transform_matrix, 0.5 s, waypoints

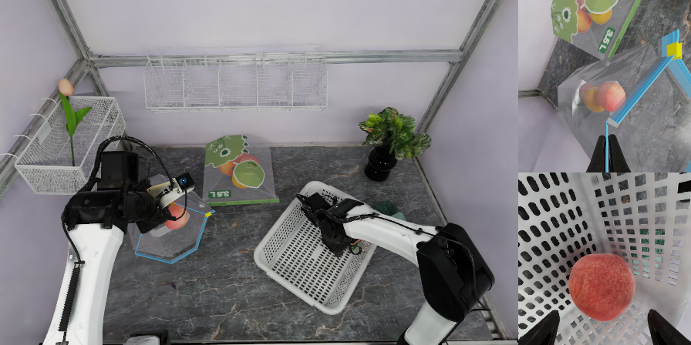R 309 -211 79, 36 -49 -80, 42 -67 60, 84. L 290 290 271, 56 -12 -82, -75 -49 -44, 1. Camera -113 62 872, 64 -1 -77, -1 -100 0
right matrix: 0.831 0.423 0.360 0.309 0.555 -0.675 -0.487 -0.211 0.037 0.605 -0.796 0.079; gripper: 0.084
left matrix: 0.344 -0.751 0.564 0.290 -0.864 -0.488 -0.123 0.290 0.368 -0.444 -0.817 0.271; gripper: 0.001

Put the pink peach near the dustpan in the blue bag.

right matrix: 0.830 0.414 0.374 0.328 0.555 -0.677 -0.484 -0.220 0.053 0.609 -0.791 0.050; gripper: 0.085
left matrix: 0.343 -0.752 0.563 0.290 -0.864 -0.487 -0.125 0.290 0.368 -0.444 -0.817 0.271; gripper: 0.000
